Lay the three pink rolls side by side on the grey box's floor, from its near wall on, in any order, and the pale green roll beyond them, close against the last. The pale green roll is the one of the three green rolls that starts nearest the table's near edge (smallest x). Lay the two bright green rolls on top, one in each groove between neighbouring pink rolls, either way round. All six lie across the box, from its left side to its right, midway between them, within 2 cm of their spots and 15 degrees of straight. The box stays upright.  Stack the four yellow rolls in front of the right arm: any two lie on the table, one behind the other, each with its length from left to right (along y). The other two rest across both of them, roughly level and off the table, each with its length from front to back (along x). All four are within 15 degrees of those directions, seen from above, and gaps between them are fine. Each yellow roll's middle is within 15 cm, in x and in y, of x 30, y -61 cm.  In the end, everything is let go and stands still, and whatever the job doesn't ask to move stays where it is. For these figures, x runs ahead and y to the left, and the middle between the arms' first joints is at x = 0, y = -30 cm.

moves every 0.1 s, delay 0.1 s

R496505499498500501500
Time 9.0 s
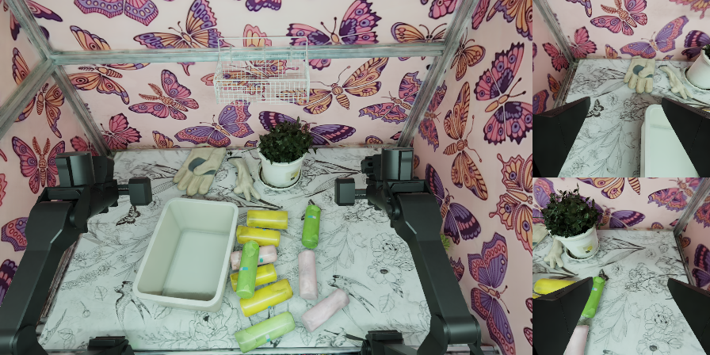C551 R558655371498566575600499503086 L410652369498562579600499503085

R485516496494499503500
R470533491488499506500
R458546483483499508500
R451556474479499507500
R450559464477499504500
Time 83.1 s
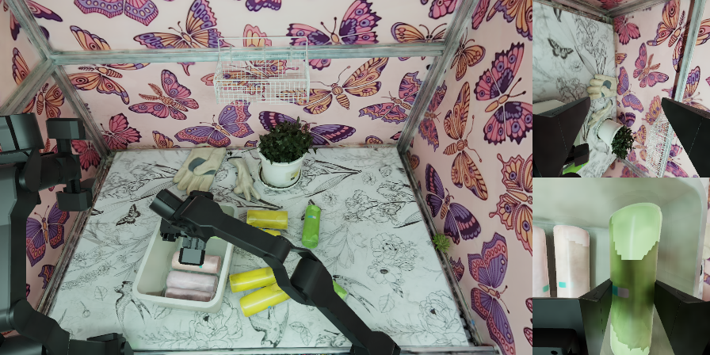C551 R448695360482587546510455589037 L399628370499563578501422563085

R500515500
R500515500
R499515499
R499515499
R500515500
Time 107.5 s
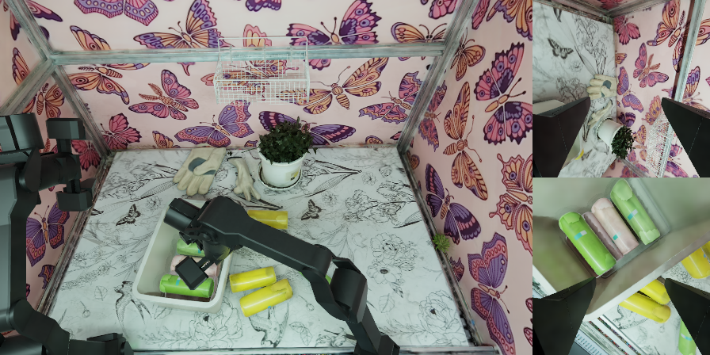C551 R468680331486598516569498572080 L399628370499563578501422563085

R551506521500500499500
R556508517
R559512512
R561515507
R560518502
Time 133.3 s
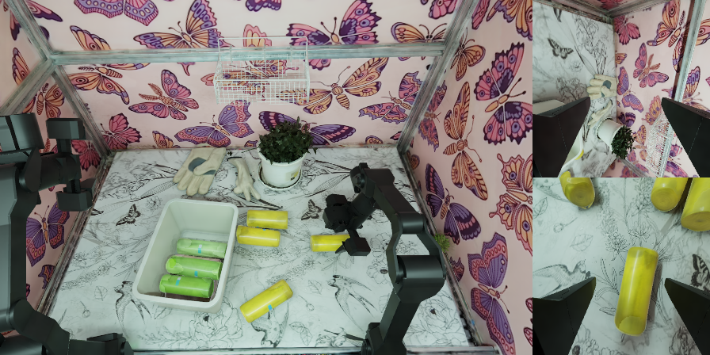C551 R541702356460591487476503597080 L399628370499563578501422563085

hold
hold
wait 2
R496501499
R485500495500498500500
R469500488501497499500
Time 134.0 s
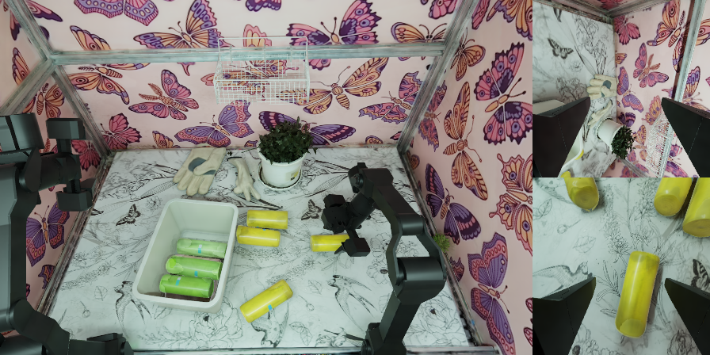C551 R539702355460591487474502597080 L399628370499563578501422563085

R456501480501496499500
R449501472501496499500
R446501465501496500500
R447501459501495500500
R451502456500495501500
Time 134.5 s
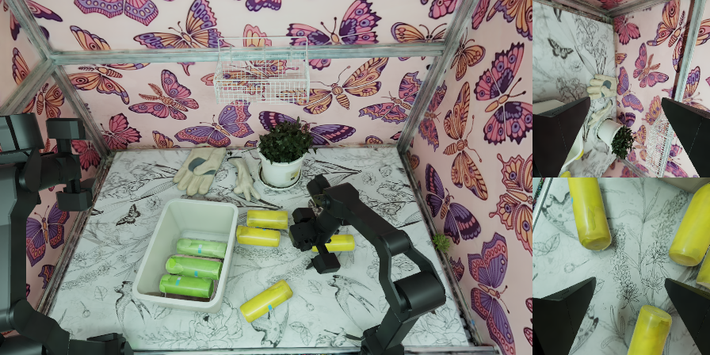C551 R515702340463592487467500594080 L399628370499563578501422563085

R458501455500495502500
R468501459500496502500
R477501467500497502500
R487500480
R495500492
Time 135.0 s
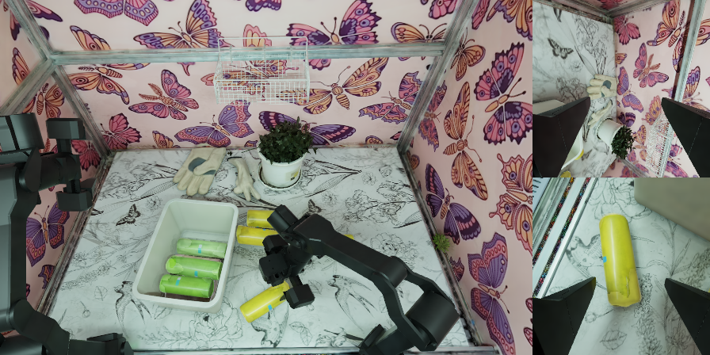C551 R500703322461591485461499592080 L399628370499563578501422563085

hold
hold
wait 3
R497503496501495497495
R494507492502491494495
R494511491503489493500
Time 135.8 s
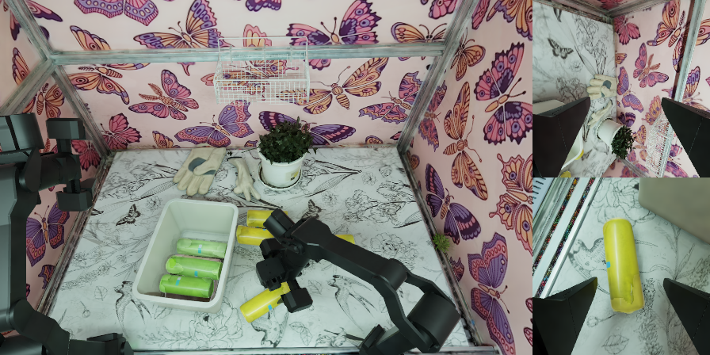C551 R499704320466593484456499590072 L399628370499563578501422563085

R494512494503490494500
R496513496502494497500
R496514497
R496515498
R495515498
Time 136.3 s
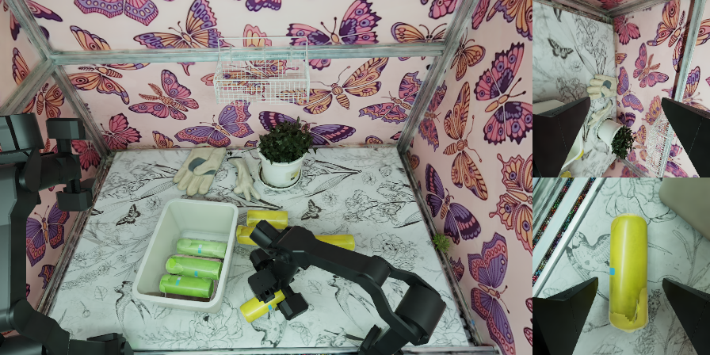C551 R497711318472595484448499585075 L399628370499563578501422563085

R496514497500500499500
R496514497
R498510499
R498506499
R498504499
